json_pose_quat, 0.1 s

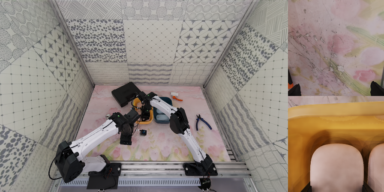R 356 64 31, -14 25 -96, 99 2 -14, 56. L 170 151 137, 10 -9 -99, -99 9 -11, 92. Camera -109 63 883, 63 -1 -78, 0 -100 1
{"right": {"position": [0.356, 0.064, 0.031], "rotation": [0.140, -0.698, -0.701, -0.038], "gripper": 0.056}, "left": {"position": [0.170, 0.151, 0.137], "rotation": [0.007, -0.671, 0.739, -0.065], "gripper": 0.092}}

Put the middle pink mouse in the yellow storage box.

{"right": {"position": [0.355, 0.064, 0.032], "gripper": 0.071}, "left": {"gripper": 0.093}}
